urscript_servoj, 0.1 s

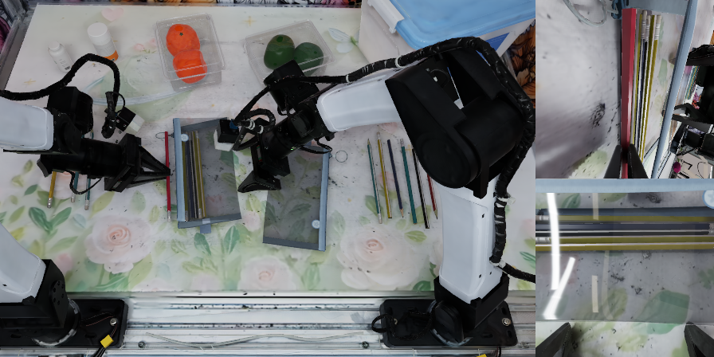R joints 36 119 66 -13 -39 -54, 287 28 14, -9 69 -72, 99 14 0, 90. L joints 1 100 37 -17 52 -13, 267 175 27, 12 -78 -61, 8 -60 79, 6. Camera -119 -8 704, 48 -2 -88, 0 -100 2
servoj([0.6247, 2.0787, 1.1482, -0.2193, -0.6732, -0.9349]) # right
rq_move(11) # right
servoj([0.0154, 1.7493, 0.6515, -0.2925, 0.9087, -0.2226]) # left
rq_move(240) # left

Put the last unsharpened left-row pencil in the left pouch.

servoj([-0.0469, 1.7809, 0.6154, -0.0972, 0.9352, -0.3529]) # left
rq_move(255) # left
